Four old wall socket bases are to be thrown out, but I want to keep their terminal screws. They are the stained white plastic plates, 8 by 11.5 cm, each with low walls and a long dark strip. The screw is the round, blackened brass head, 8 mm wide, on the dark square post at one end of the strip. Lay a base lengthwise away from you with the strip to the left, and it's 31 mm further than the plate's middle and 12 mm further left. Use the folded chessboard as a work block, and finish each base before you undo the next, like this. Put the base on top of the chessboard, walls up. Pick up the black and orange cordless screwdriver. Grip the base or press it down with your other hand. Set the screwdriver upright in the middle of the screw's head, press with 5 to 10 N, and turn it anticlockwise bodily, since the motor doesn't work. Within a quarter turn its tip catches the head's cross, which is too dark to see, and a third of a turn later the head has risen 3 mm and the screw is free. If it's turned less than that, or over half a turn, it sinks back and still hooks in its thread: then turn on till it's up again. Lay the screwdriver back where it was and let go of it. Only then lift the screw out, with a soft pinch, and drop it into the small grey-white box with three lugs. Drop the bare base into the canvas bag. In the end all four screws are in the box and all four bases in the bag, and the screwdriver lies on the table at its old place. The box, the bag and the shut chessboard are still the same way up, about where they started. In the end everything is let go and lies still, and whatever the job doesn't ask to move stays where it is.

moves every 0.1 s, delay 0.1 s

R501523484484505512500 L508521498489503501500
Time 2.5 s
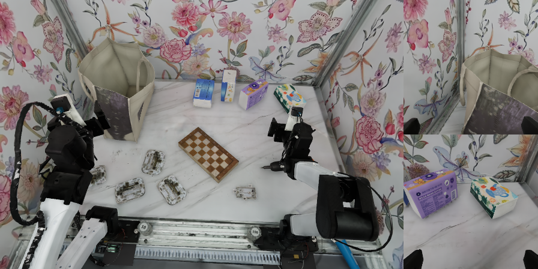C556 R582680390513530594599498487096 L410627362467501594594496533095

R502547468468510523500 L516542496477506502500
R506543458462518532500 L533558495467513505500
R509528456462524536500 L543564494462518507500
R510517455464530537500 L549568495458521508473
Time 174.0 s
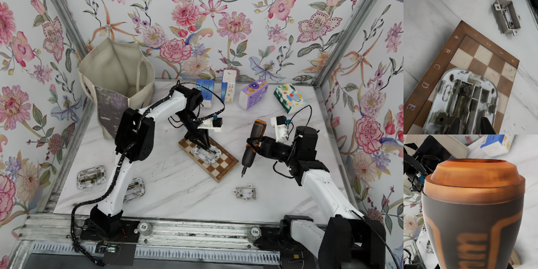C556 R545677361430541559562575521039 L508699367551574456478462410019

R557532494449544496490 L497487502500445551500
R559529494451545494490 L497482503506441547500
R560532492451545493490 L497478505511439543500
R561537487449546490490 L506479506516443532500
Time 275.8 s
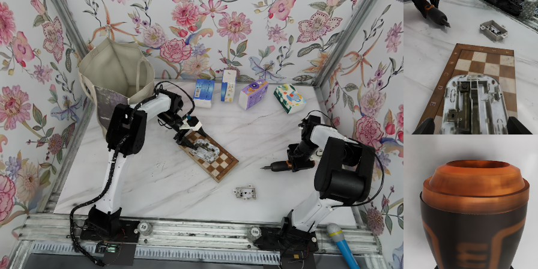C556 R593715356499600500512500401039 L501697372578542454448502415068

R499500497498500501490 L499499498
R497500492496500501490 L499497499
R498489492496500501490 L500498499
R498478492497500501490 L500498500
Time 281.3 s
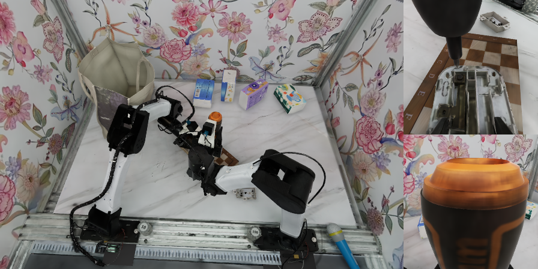C556 R513666373536501593593500464039 L500705371579541454449500414042

L500498500
L500498500
L500498500
L500498500
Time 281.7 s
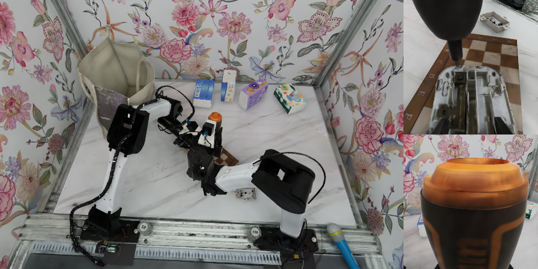C556 R513667373536502593593499464039 L500705371579541454449500414042

R500497500 L501498500
R500497500
R500497500 L501498501
L501498501
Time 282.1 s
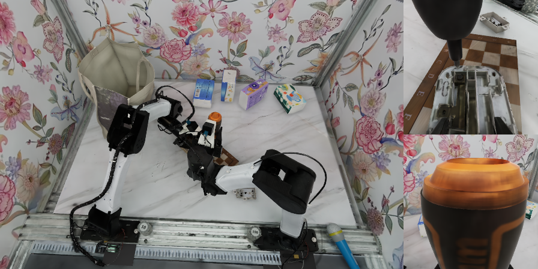C556 R513666373535502594594500465039 L500704371578541454449500414042

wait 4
R499500500
R498501500
R497502500
R496504500
R496504500
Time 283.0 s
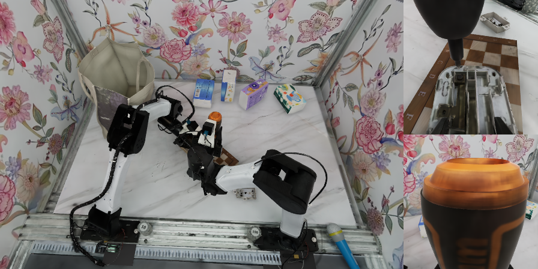C556 R512666373535502594594500465039 L500704371579541454450500414042

R497505500
R498506500
R498506500
R498506500
R498506500
R498506500
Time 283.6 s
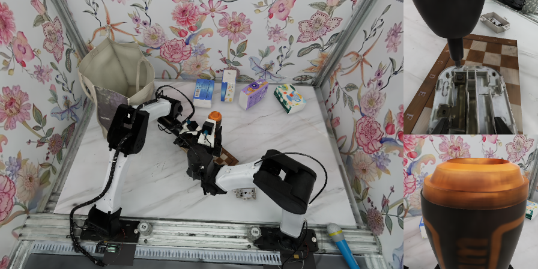C556 R512666373535502594594501465039 L500704371579541454450500414042

R498506501
R499505501
R500503500
hold
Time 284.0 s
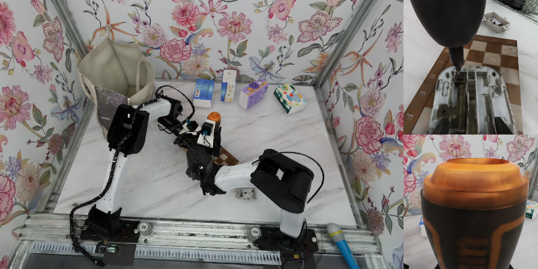C556 R512667373535502594594500465039 L500704371579541454450500414042

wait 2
R499505500500500498490
R499509501499501497490
R498513501498501496490
R499514501498501495490
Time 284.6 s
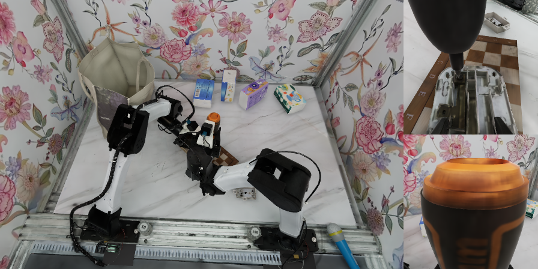C556 R511669374535502594594499465039 L500704371578542454449500414042

R500507500499500497490
R500505500
R500505500498499497490
R500505500498499497490
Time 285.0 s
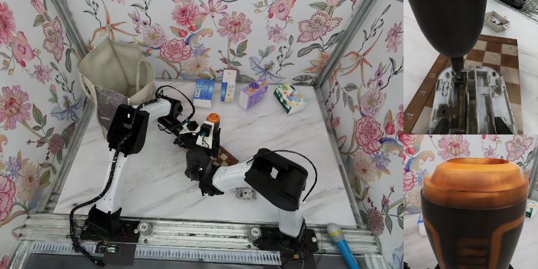C556 R511669374536501593593499464039 L500704371578542454449500414042

R500506500498499497490
R500505500499499497490
R500505500499499497490
R500505499499499498490
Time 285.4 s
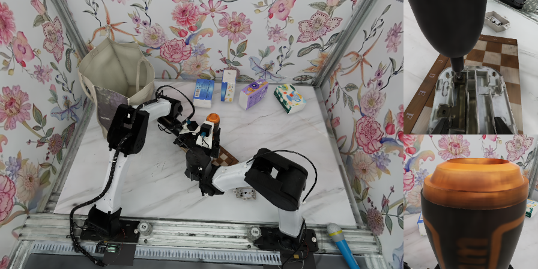C556 R511669374536501593593499464039 L500704371578542454449500414042

R500505499
R500505500
R500505500
R500505500
R500505499
R500505500
R500504500
R500503500
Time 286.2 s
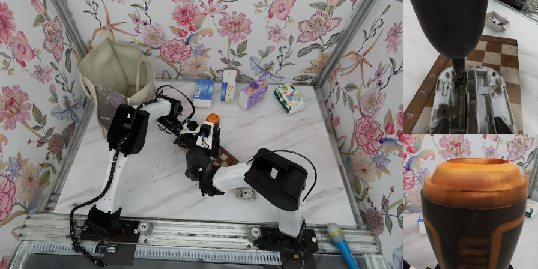C556 R511670373536501593593498464039 L500704371578542454449500414042

R500502500
R500502500
R500502500
R500502500
R500502500
R500502500
R500502500
R500502500
R500502500
R503508499498500497490
R505514498497500494490
R501516499497497494490
R497518500496495493490
R493522502495486492490
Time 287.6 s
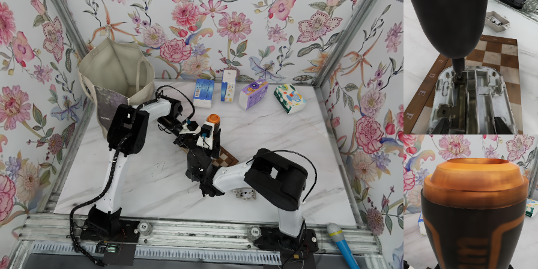C556 R512670373535501593593499465039 L500704371578542454449500414042

R491526503494477491490
R488528500493466491490
R486530497492459491490
R484533493490454491490
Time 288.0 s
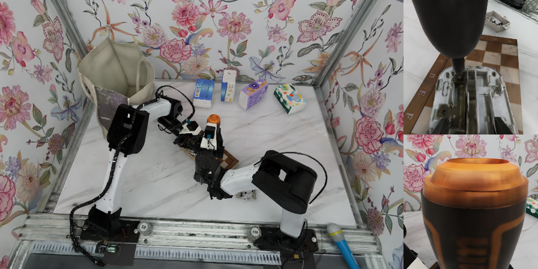C556 R511670373512500599599500488039 L500704371578542454449500414042

R482535490489452490490
R481537486489451490490
R480539482488450490490
R481538478488449491490
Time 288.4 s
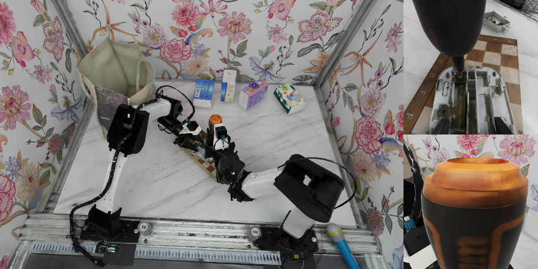C556 R510670373475500597597502525039 L500704371578542454449500414042

R481538474488448491490
R482538473487448492490
R482538473487448493490
R485535472487449494490
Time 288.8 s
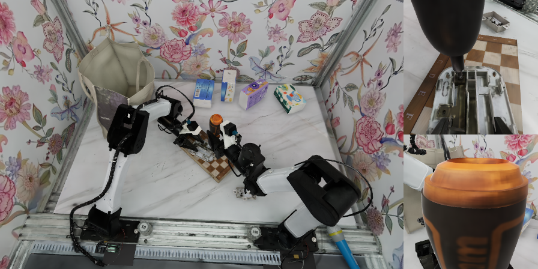C556 R508670371433499574574501567039 L500704371578542454449500414042

R488532472487450495490
R491530473486450495490
R494528474486451496490
R497526475486452496490
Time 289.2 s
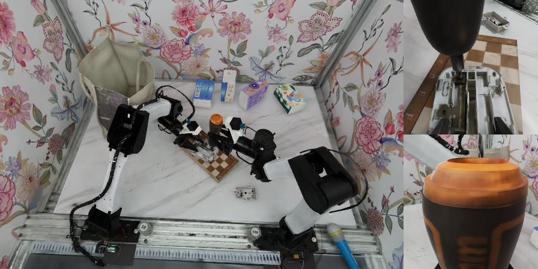C556 R507669369408499539539499592039 L500704371578542454449500414042

R500523477486453497490
R501521483487457497490
R502519490489460497490
R502518495490469497490
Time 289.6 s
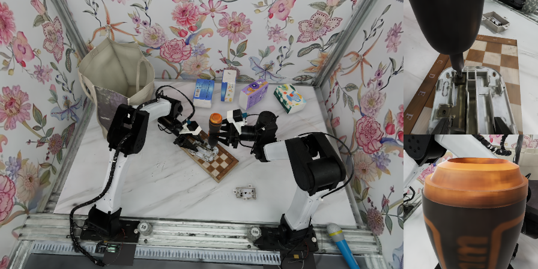C556 R507669368400501498498499600039 L500704371578542454449500414042

R502517500491478498490
R502517499492488498490
R502517499493494498490
R502516499494498498490
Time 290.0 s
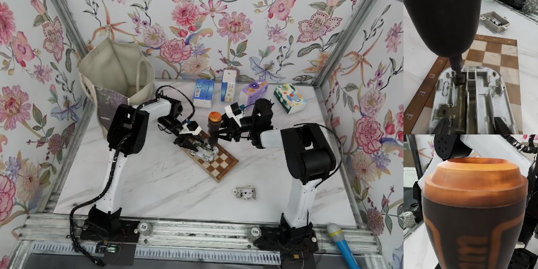C556 R507669368402501480480501598039 L500704371578542454449500414042

R502516500494499498490
R500500498499499500490
R498484496505500502490
R498488497504500501490
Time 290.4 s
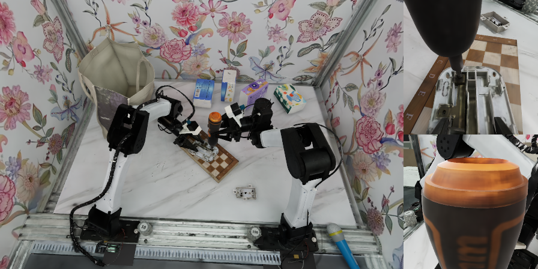C556 R507669367402501479479500598039 L500704371578542454449500414042

R499491498503500501490
R500491499
R500491499503500501490
R500491499503500501490
R500491499503500501490
R500491499503500501490
R500491499503500501490
R500491499503500501490
R500492499503500501490
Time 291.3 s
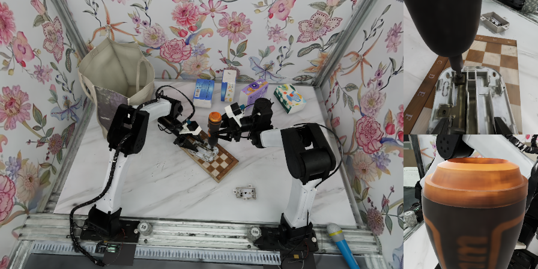C556 R507669367402501479479501598039 L501704371578542454449499414042

R500492499503500501490
R500492499503500501490
R500493499503500501490
R500494499503500501490 L499502501
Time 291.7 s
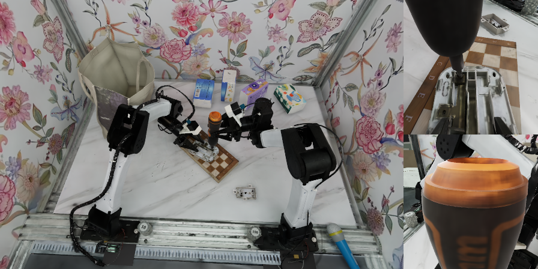C556 R507668367402501479479501598039 L501704371579541454450499414042

R500496500503500501490 L499503501
R500497500503500501490 L499504501
R500498500 L499505501
L499505501
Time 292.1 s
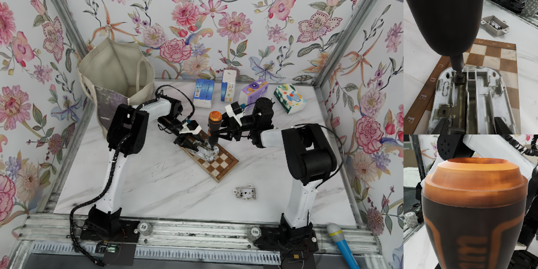C556 R507667367402501478478500598039 L501703371579540454450500414042

L498505501
L498505500
L498505500
L498505500
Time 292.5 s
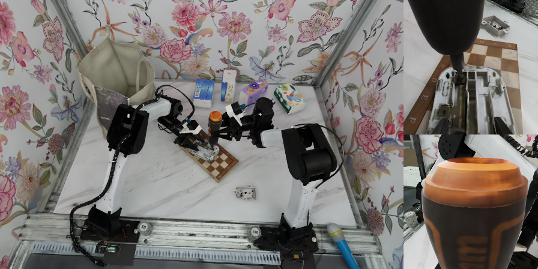C556 R507667367402501478478499598039 L501703371579540454450501413042

L498505499
L498504499
L498504499
L498504499
L498504499
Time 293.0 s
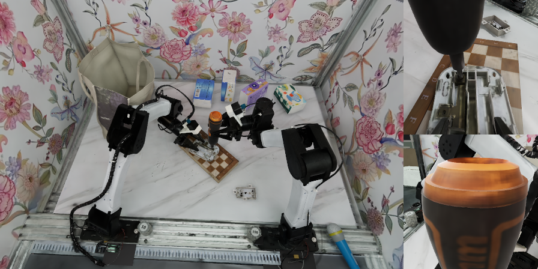C556 R507667367402501478478499598039 L501703371579540454450501414042

L498504499
L499503499
L499503499
L499502499
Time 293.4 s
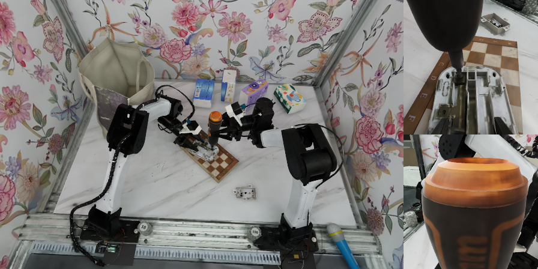C556 R507667367402501478478499598039 L501704371579542454450501414042

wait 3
R502491505494506498490 L500502500
R505482510487512497490 L500503500
R522488507475524494490 L500503500500500500514
R537499503464534492490 L500503500500500500512
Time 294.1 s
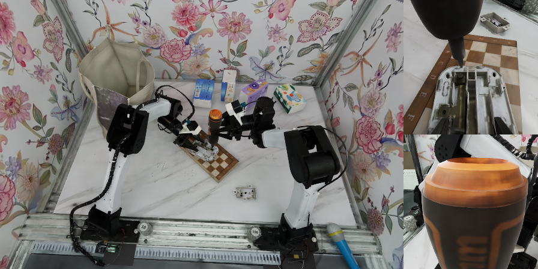C556 R507663367401501486486505599039 L500704371579542454449501414044

R550519500453541490490 L500502499498500500509
R554531502447544490490 L500502499497499501500
R553537502445545491490 L502492495492498506500
R554541499443545493490 L503482490488496511500
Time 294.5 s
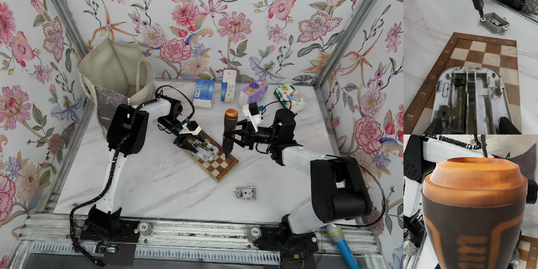C556 R521665364403509522524541588039 L500704371579542454450500414053

R555540498444546494490 L505473488483492524500
R557540496445546495490 L508464490481489534500
R558541495445546495490 L510466493480483545500
R560543493445547496490 L508475496479477553500
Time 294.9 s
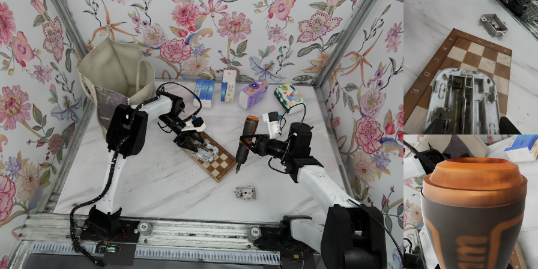C556 R540674362426536557560573532039 L502698369570554453461475412053

R561543493445547496490 L503489497480468559500
R563536494448548495490 L499497499482462562500
R565531494451548493490 L498503501488455560465
R566534492451549492490 L498507503494450558465
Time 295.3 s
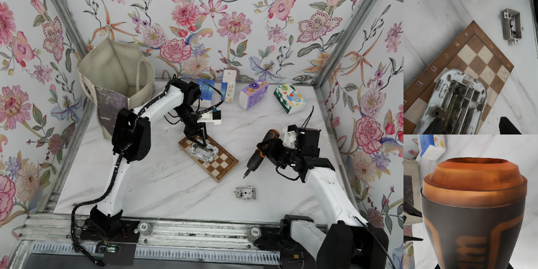C556 R559686360457570558562569463039 L506692370546581463506456411038

R566539488449549490490 L499512506501444553481
R567541484449549488490 L502511511508440548500
R565539485451544487490 L510508511515444537500
R563537487454540486490 L517505511520449527500
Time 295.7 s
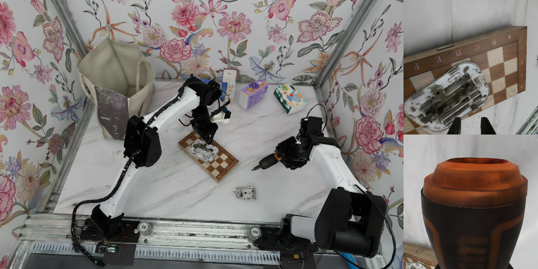C556 R579699358486595529537532413039 L509693370517597484563476426019

R549530489463531489490 L509516504516462520500
R536523490471522491490 L502525501512473515500
R520512488481514495490 L497521504508483510500
R511505487487508498490 L498505511509489504500
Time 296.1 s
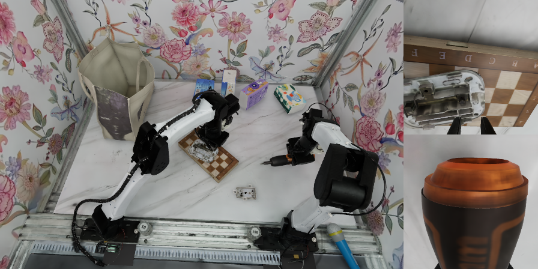C556 R591707359498600505517506402039 L510700366500600492582495443019

R505502487490505499490 L504490515511493499500
R503502488491504500490 L505490512509496498500
R503502489492503500490 L504489509508497498500
R502501491492503500490 L504488508507498498500
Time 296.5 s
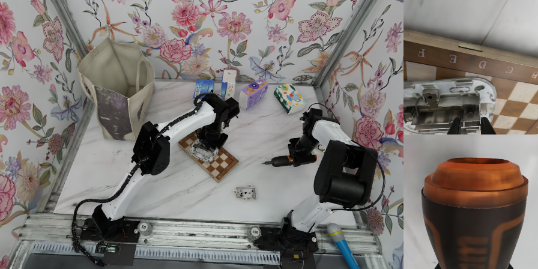C556 R593707358500600501513501401039 L509703367498600496585499448019

R502502491493502500490 L503489507506498498500
R501503492494501501490 L502492505504499499500
R500502493496501501490 L502496503
R500501496
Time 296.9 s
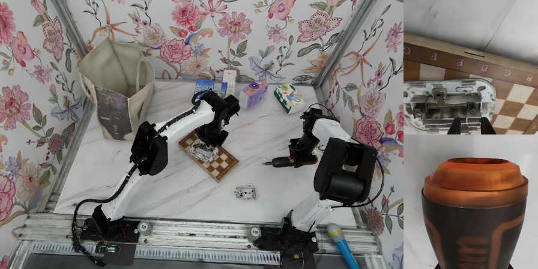C556 R593708356499600496511496401039 L510700369500600501586501450019

hold
hold
hold
L500502499
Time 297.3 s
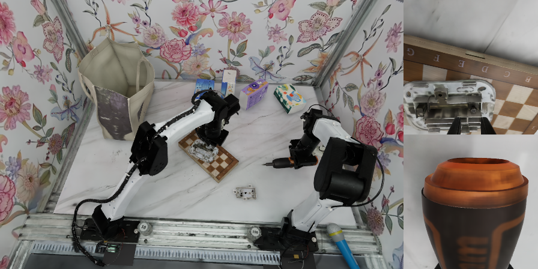C556 R593708356499600495511495401039 L510699370500600502586501450019

L499503498
L499504498
L499504498
L499503498
L499503498
R500505502502499500490 L501508497499498500500
R500510503503500499490 L503512496500497500500
R499515501502499500490 L503514496500497500500
R497519497 L505510498
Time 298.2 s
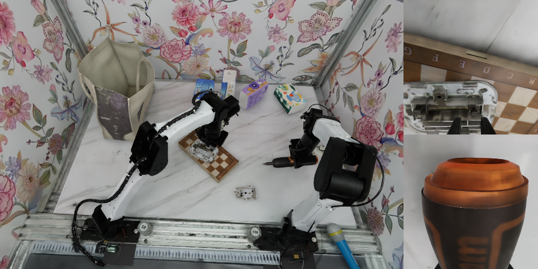C556 R593709357500600498511498401039 L509702369498600500587502451019

R497519494 L505505500502498498500
R497516495 L503504501
R498513496499500500490 L502501500
R497512495498500500490 L502498500
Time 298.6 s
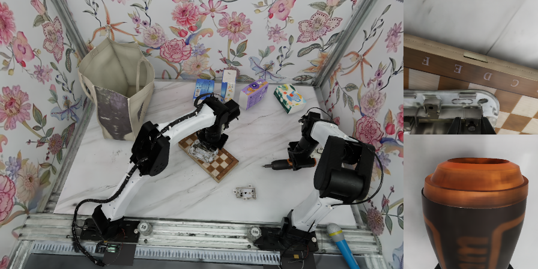C556 R593712356500600497511497401039 L510705368498600500588502452019

R498508495498500500524 L502497500
R498505495499500500524 L502497500
R498503491498500501521 L502497500
R497502487496500501500 L502497500
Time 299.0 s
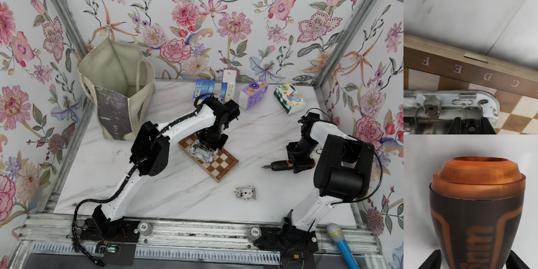C556 R593713356499600496510496401062 L510705368499600501588501452019

R496493487495500501500 L502497500
R495484487495499501500 L502497500
R497473493497500501500 L502497500
R498465498500500500500 L501497500
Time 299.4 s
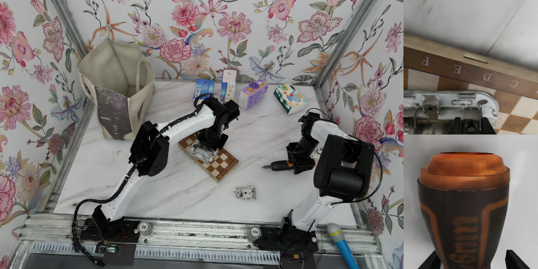C556 R593710355498600493510493401062 L510705368499600501588501453019

R499465501502500500500 L500497500
R499469501502500500500 L499497500
R498481496 L499498500
R497491493
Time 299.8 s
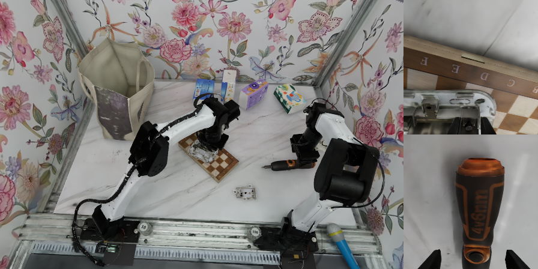C556 R594701358500600497510497401062 L510704368500600502588501453019

R497497491
R497498493
R497498495
R497498495
